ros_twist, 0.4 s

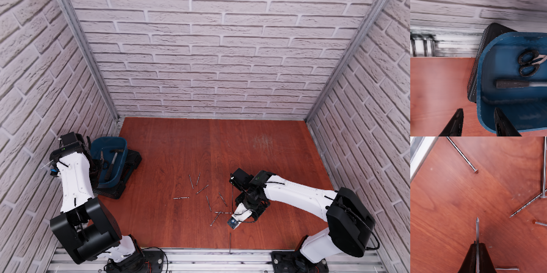R 163 -115 54, -10 5 -99, 73 68 -4, 2. L 249 483 166, 13 21 -97, 99 2 13, 36. Camera -106 74 887, 63 -2 -78, 0 -100 3

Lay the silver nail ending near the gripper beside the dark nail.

right_twist: {linear: {x: 0.060, y: -0.041, z: 0.002}, angular: {x: -0.06, y: -0.04, z: -0.71}}
right_gripper: {position: 0.000}
left_twist: {linear: {x: 0.000, y: 0.000, z: 0.000}, angular: {x: 0.00, y: 0.00, z: 0.00}}
left_gripper: {position: 0.036}
